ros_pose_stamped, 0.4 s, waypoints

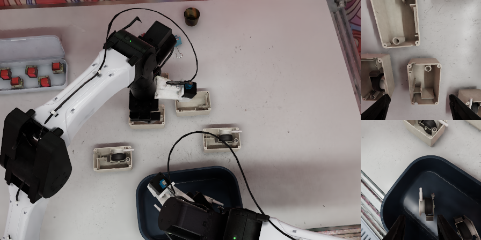R 110 -14 96, 28 44 -85, 72 -68 -12, 41. L 370 43 90, 1 -10 -100, -100 -1 -1, 77. Camera 10 -15 878, 38 -2 -93, 1 -100 2
right_pose: {position: {x: 0.1099, y: -0.0137, z: 0.0961}, orientation: {x: -0.890, y: -0.366, z: -0.224, w: 0.157}}
right_gripper: {position: 0.0414}
left_pose: {position: {x: 0.3695, y: 0.0426, z: 0.0897}, orientation: {x: 0.709, y: -0.703, z: 0.039, w: 0.030}}
left_gripper: {position: 0.0773}

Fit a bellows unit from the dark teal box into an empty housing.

right_pose: {position: {x: 0.1119, y: -0.0114, z: 0.0567}, orientation: {x: -0.878, y: -0.385, z: -0.227, w: 0.172}}
right_gripper: {position: 0.0426}
left_pose: {position: {x: 0.3651, y: 0.0445, z: 0.0526}, orientation: {x: 0.719, y: -0.694, z: 0.033, w: 0.030}}
left_gripper: {position: 0.0782}
